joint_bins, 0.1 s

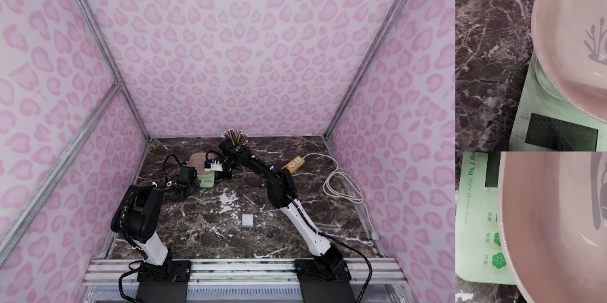R joints 37 157 144 -58 -25 -51, 424 110 25, -4 52 -85, 100 4 -2, 9. L joints -13 97 42 4 -10 -24, 383 244 33, 62 3 -79, 21 -97 13, 36. Camera -119 50 885, 64 1 -77, -1 -100 -1

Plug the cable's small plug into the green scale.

128 127 125 130 128 128 0 128 128 128 127 129 128 99
